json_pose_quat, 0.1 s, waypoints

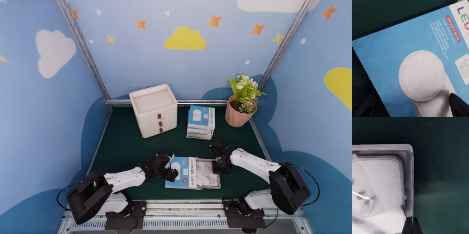R 177 -205 44, 0 -4 -100, -7 -100 4, 2. L 191 79 37, 35 -49 -80, -51 -82 27, 93. Camera -127 59 897, 65 -1 -76, 0 -100 1
{"right": {"position": [0.177, -0.205, 0.044], "rotation": [0.019, 0.999, -0.035, -0.001], "gripper": 0.002}, "left": {"position": [0.191, 0.079, 0.037], "rotation": [0.206, 0.923, -0.223, 0.238], "gripper": 0.093}}

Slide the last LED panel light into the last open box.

{"right": {"position": [0.177, -0.165, 0.034], "rotation": [0.032, 0.999, -0.039, -0.005], "gripper": 0.000}, "left": {"position": [0.179, 0.097, 0.017], "rotation": [0.164, 0.938, -0.230, 0.201]}}
